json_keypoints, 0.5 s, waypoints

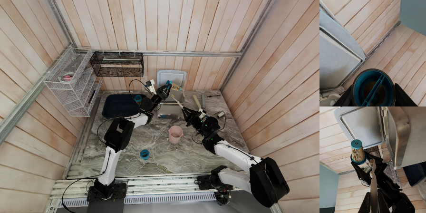R 351 -152 256, 87 48 2, -12 26 -96, 9. L 498 -70 312, 55 -70 46, -73 -13 67, 56. Camera -92 52 865, 61 -8 -79, -9 -100 3
{"right": {"points": [246.5, -209.7, 253.1, 353.2, -155.5, 269.9, 349.7, -147.8, 242.3]}, "left": {"points": [431.8, 13.5, 257.0, 470.0, -74.9, 338.1, 525.7, -65.0, 286.8]}}

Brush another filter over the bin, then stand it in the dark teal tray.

{"right": {"points": [289.3, -188.4, 273.6, 395.5, -134.4, 290.9, 393.6, -128.2, 272.0]}, "left": {"points": [430.3, 18.1, 271.9, 481.7, -63.7, 345.2, 508.5, -59.6, 322.5]}}
